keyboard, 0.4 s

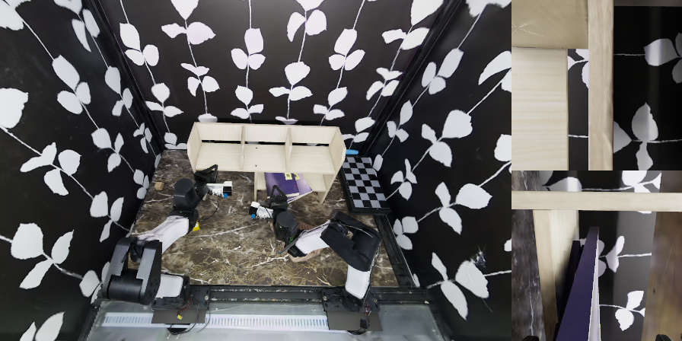R 94 740 475, -11 3 99, -1 -100 3, 71. L -150 649 529, 41 3 91, 0 100 -3, 12. Camera 893, 1 78 63, 100 -2 0

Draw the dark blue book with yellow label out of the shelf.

R> a11 f3 w2 e3 l1 x3 L> x12
